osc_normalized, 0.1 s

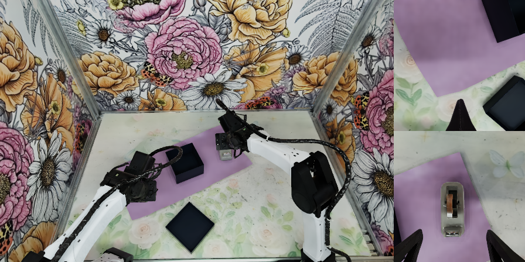R 465 -82 114, 57 2 -82, 8 -100 2, 79. L 231 241 127, 33 0 -94, 0 -100 0, 0. Camera -125 61 894, 64 -1 -77, -1 -100 0

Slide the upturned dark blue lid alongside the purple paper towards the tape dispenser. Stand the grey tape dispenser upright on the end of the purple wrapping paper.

[-0.006, -0.001, 0.034, 0.000, 0.000, 0.000, -0.73, 0.000, 0.000, 0.000, 0.000, 0.000, 0.000, 1.00]
